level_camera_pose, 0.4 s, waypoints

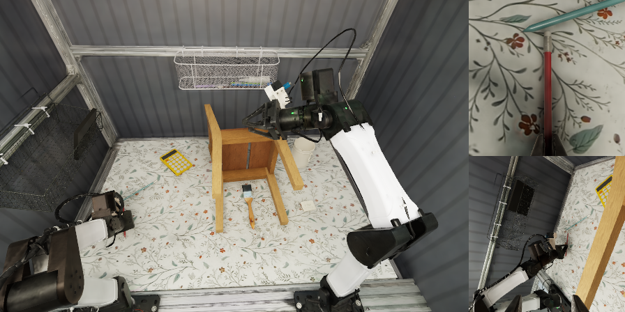R 48 370 464, -88 39 28, 47 82 32, 39. L -411 790 392, -20 84 50, 93 1 37, 5. Camera 805, 1 73 68, 100 -2 0
R512593366412539528547582532039 L397697348480584550593501537005

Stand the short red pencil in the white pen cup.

R512593366412539528547582532040 L398688347480585549593501536000
